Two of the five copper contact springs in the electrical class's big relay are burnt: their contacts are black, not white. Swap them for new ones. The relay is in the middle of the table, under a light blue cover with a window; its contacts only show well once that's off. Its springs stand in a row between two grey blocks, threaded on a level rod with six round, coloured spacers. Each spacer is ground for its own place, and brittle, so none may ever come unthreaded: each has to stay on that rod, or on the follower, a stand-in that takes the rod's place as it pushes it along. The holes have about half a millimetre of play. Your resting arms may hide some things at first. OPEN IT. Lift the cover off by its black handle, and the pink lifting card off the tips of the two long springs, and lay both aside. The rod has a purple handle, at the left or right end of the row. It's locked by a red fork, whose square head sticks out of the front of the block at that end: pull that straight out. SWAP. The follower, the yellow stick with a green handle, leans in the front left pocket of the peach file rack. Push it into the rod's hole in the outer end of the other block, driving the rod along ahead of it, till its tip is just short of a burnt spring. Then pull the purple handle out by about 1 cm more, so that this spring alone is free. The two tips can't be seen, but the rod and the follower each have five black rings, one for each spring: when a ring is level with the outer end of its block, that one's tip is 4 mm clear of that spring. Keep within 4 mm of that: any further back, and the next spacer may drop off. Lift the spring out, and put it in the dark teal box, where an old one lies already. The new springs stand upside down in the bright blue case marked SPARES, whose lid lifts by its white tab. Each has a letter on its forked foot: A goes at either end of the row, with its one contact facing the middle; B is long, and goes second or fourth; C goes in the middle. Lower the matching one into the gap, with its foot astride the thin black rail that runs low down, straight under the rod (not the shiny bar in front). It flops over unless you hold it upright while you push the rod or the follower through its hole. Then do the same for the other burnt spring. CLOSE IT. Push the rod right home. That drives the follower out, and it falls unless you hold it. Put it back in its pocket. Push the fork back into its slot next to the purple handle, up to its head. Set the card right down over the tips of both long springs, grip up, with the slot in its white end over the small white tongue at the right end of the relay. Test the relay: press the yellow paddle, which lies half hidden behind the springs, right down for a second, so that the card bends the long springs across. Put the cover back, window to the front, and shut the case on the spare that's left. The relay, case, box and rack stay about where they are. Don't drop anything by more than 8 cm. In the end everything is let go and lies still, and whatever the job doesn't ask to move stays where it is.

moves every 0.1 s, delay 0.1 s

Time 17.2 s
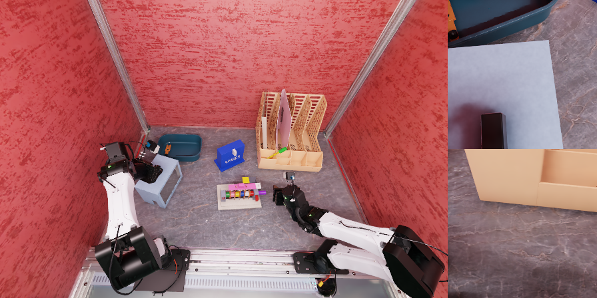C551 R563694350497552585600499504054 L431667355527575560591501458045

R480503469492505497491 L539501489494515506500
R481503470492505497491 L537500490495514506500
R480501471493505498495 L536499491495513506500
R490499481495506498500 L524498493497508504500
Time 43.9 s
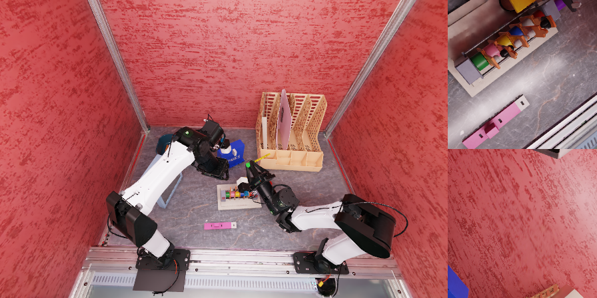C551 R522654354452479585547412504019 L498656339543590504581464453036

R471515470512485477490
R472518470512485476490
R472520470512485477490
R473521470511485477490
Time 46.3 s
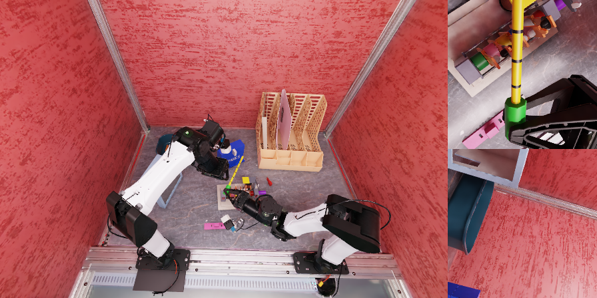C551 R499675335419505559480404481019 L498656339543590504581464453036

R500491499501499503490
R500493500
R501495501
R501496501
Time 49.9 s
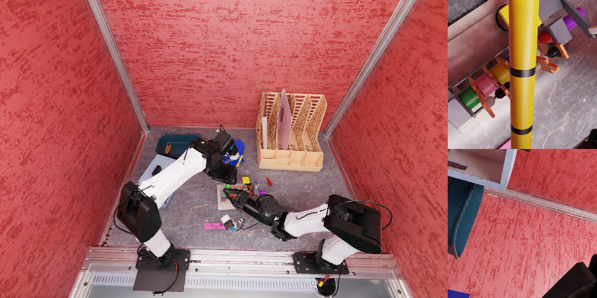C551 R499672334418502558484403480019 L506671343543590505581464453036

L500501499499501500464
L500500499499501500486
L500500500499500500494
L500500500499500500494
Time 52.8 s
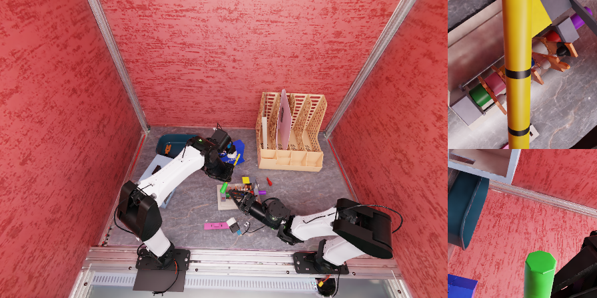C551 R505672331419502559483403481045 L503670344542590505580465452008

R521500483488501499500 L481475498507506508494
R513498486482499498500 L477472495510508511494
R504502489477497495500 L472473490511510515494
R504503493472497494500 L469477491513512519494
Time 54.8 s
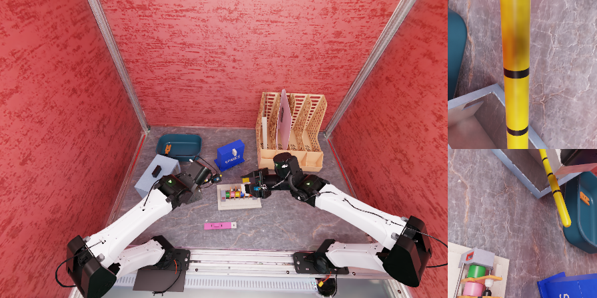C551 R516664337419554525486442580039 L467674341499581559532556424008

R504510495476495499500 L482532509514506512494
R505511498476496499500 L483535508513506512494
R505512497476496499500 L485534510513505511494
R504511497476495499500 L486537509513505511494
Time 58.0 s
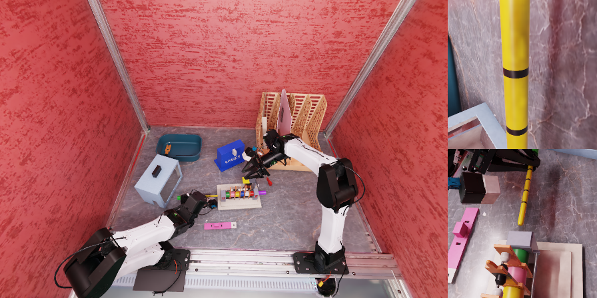C551 R520679355419553473480520596032 L462704343494563577504578437008

R501502500
R500502500
hold
hold
hold
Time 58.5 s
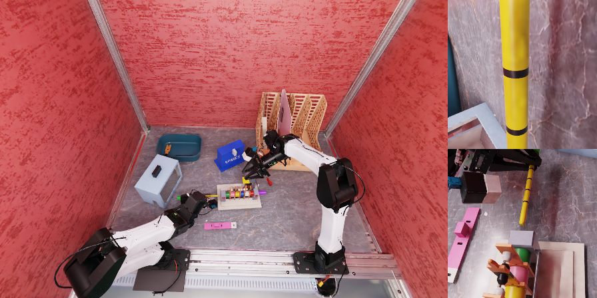C551 R520679355420552472480520596032 L462704343494563577504578437008

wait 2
L503502501
L505502503
L507501504
L507496505
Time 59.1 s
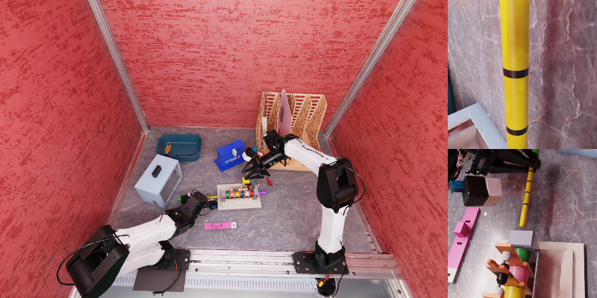C551 R520679355419552472480520596032 L461707342492565576502576435008

L507492506504499497494
L506491507504499497494
L504491506504499497494
L504491506504499498494
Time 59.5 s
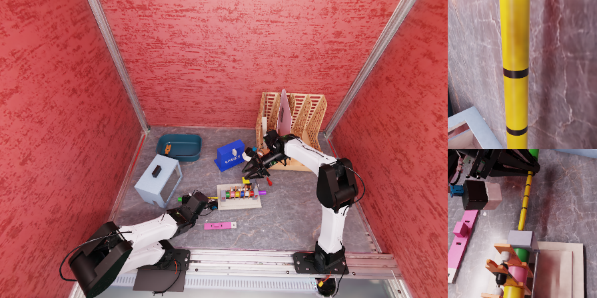C551 R520679355419552473480520596032 L462707342493566575502575434008

L504491506504499498494
L503492505503499498494
L502494504502499499494
L500498501
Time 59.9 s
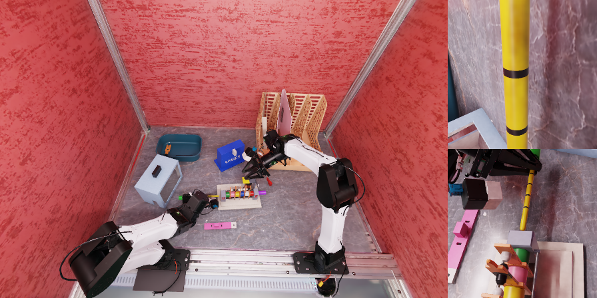C551 R520679355419552473480520596032 L463706343493564577503577436008

L499499500
hold
hold
L501501499
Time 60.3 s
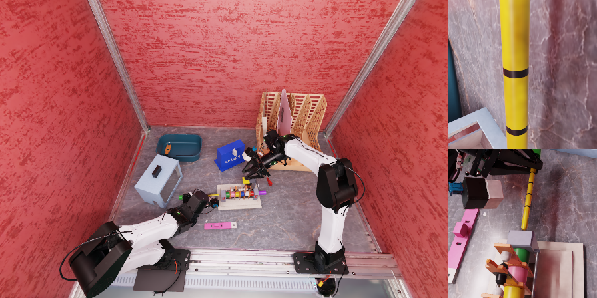C551 R520679355419552473480520596032 L463705344493563577504578437008

L502501499
L503501500
L503501500
L503501500
L503501500
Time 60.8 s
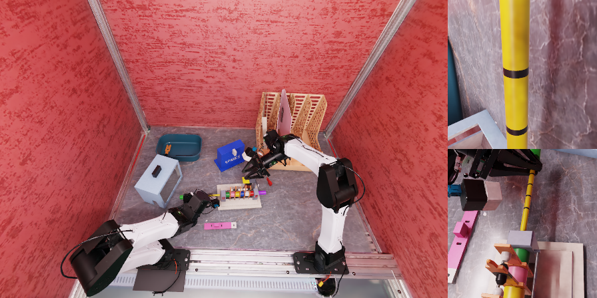C551 R520679355419552473480520596032 L464705344493563577504578437008

L503502500
L502502500
L503502500
L504501500
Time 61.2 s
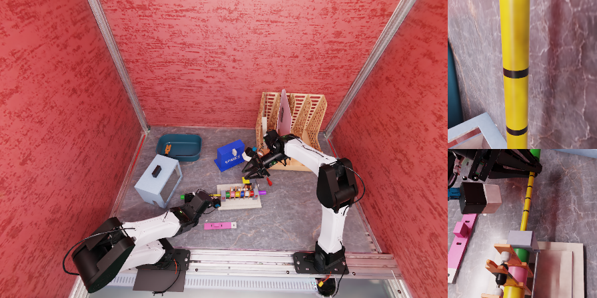C551 R520679355419552473480520596032 L465705344493563577503578437008

L505501500
L506501500
L504501500
L504501500
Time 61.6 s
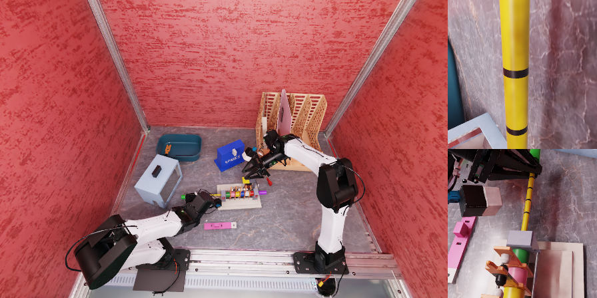C551 R520679355419552473480520596032 L466705344492563578503578437008

L503501500
L503501500
L503501500
L503500500
L503500500
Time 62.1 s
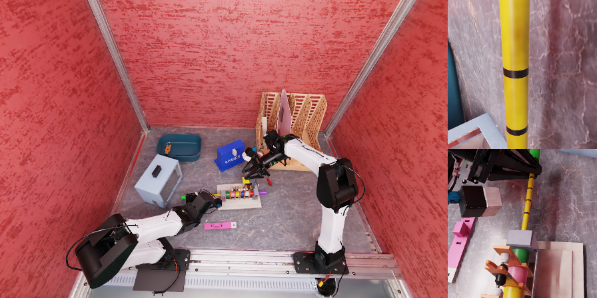C551 R520679355419553473481520596032 L466705344492563577503578437008

L503500500
L502500500
L503500500
L502500500
L502500500
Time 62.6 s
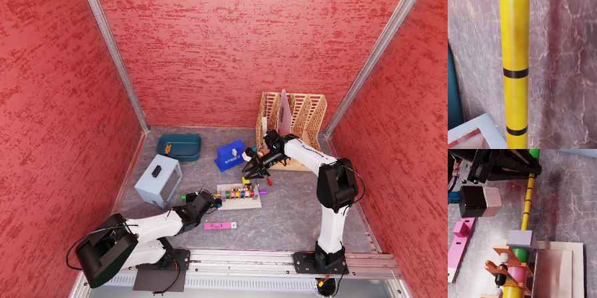C551 R520679355419553473481520596032 L466705344492563577503577437008

hold
hold
L504500500501500499508
L506500501
L506500501
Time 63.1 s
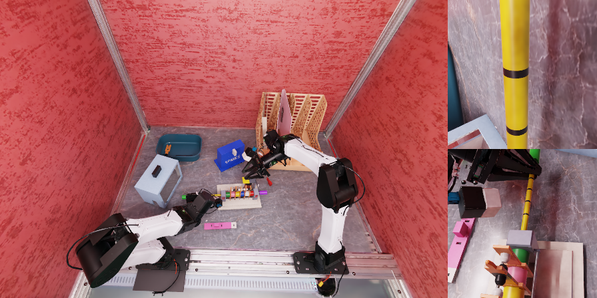C551 R520679355419553473481520596032 L467705344492563577503577437008

L507499501
L507500500
L506500500
L506500500500499501500
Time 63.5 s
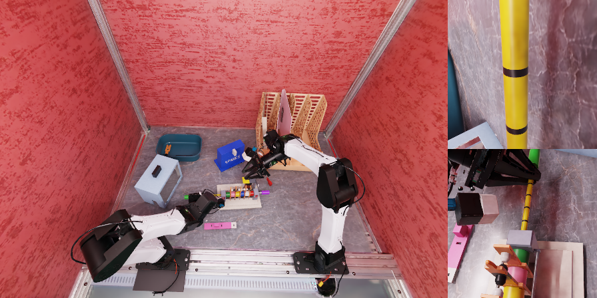C551 R520679355419553473481520596032 L470705344493563577504578437008

L506500500
L505500500
L504501500499499501500
L506501500
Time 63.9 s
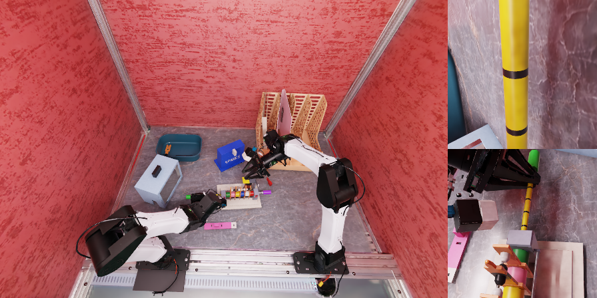C551 R520679355419553473481520596032 L471705344492563577503578437008

L509501500
L509501499499500501500
L506501499
L504501499
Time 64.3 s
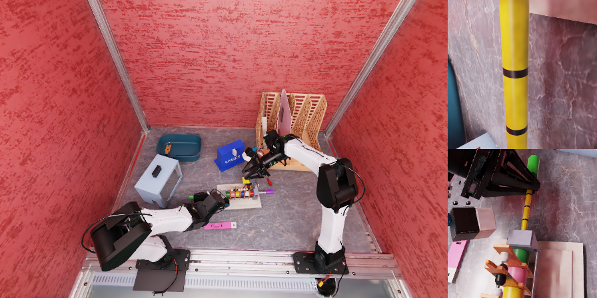C551 R520679355419553473481520596032 L475705345492563577503577437008

L505502499
L506502499
L508501500
L509501500
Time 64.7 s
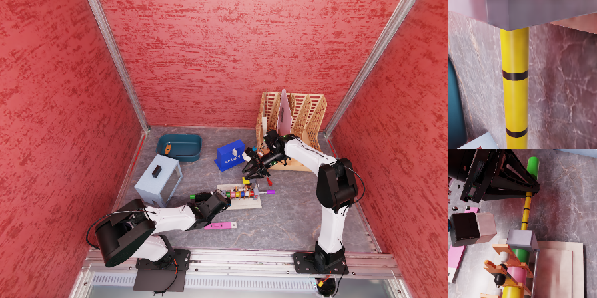C551 R520679355419553473481520596032 L476705345491563577503578437008

L507501499
L509501500
L509501500
L508501499
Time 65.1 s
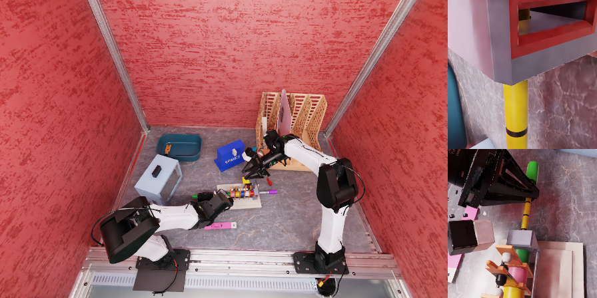C551 R520679355419553473481520596031 L479705345491563577504577437008

L506500499
L505500500500500501500
L507499501501500500500
L507499501
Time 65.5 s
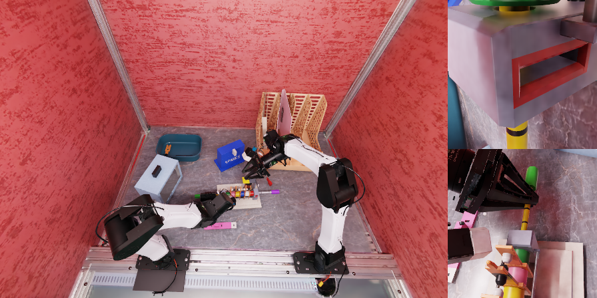C551 R520679355419553473481520596031 L482705345492564577504577436008

L504499501
L503499501
L503498501
L502498501
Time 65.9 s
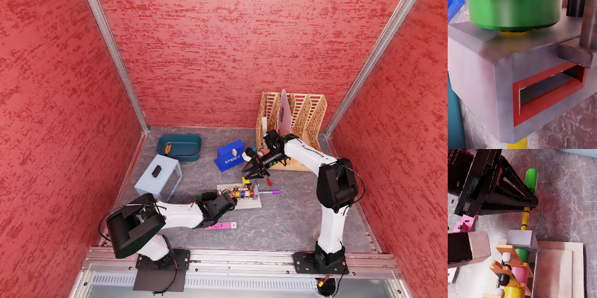C551 R520679355419553473481520596031 L482706345492563577504577437008

L501498501
L501498501
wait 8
R503500505503505498500 L497500499
R505500510505511496500 L493500498500500500500
R506494516507518496494 L493501498
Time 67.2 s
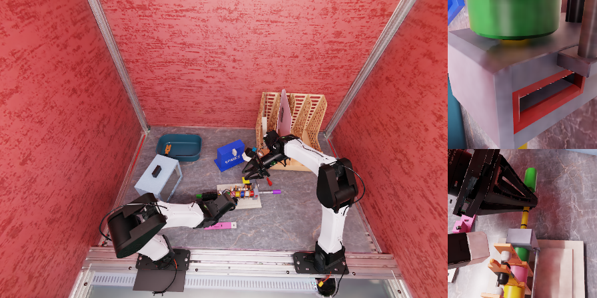C551 R521681355420554473483522596031 L483706345492563577504577437008

R505480523510523497494 L493501498
R502471529512525499493 L493501498500500499514
R500470531512527500500 L493501498500500499510
R499474531511527500494 L492502498499499500518
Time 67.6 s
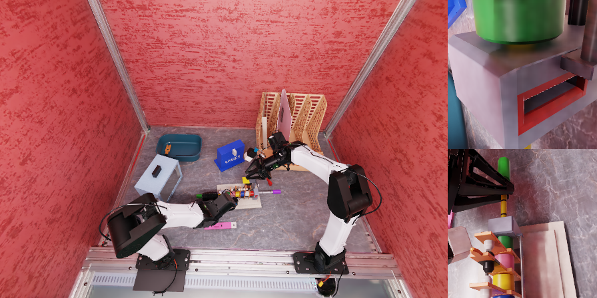C551 R523680358420559491503520598023 L483705346493563578504578437016

R500475530510528500500 L489507496497499502511
R500473531510528501495 L490508496497499503507
R500471530511528501500 L491508495497499503500
R502470530511528501495 L494496487498498502500
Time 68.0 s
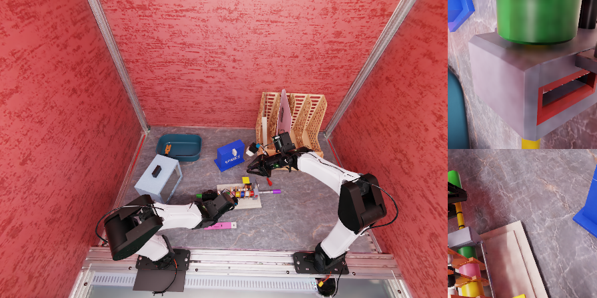C551 R525678363423562514529515595017 L483704345495562578505578438030

R503470530511528501500 L498484480500498500500
R504470529511529501495 L494475472500498500500
R505470529511529501500 L489472469501499501500
R505468527512526501500 L473479474500498503511
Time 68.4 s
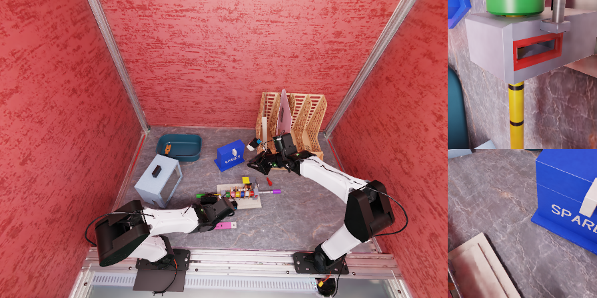C551 R527675369432564535552510585011 L483700339497563577504577437030

R504467525512522502500 L464488479500498505511
R504468522512518503500 L460497483500498506506
R502468519512515503500 L463503485499498507500
R501468517512511504500 L472504489499498507500
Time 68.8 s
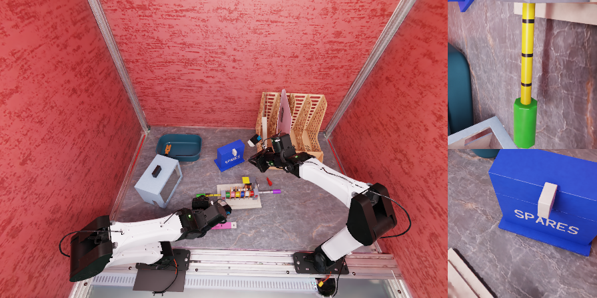C551 R529673373442565549568505573010 L475695332499562578505578438040

R496472515511507504500 L481504497499498506500
R494476515509505504500 L487505502499498505500
R491478515509503504500 L490505504500498505500
R490481515508502503500 L494504505500499503500
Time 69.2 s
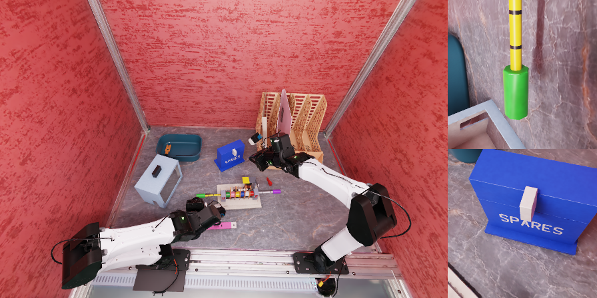C551 R529673375446565554572503569010 L470696331495563578504578437040

R489483516508502503500 L497503505
R488484517507501503500 L497503506
R487484517507501503500 L499504505
R488481516508501504500 L500503504
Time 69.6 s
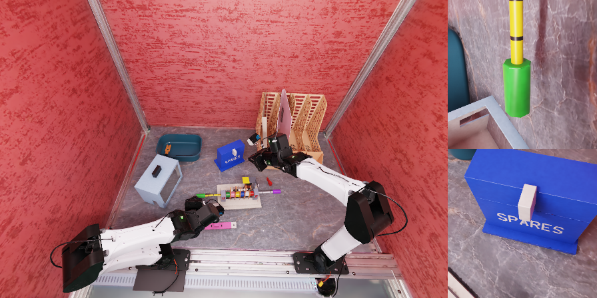C551 R528675377448567553573503568010 L468697333493563578504578437040

R490479514508501504500 L501502502
R491478512508501504500 L501501501
R491477512509501504500
R491477512509501504500
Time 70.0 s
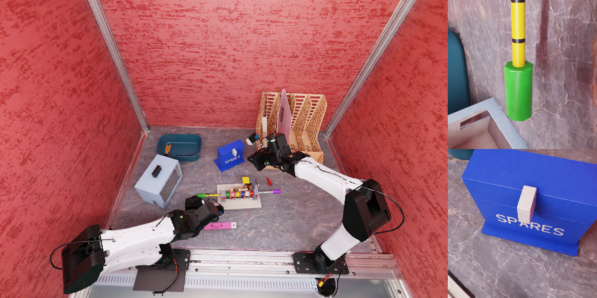C551 R528676377448567553573503568010 L468697333494562578503578438040

R491477512508501504500
R493479511507501504500
R495485508505501503500 L500502500
R498495504503500501500
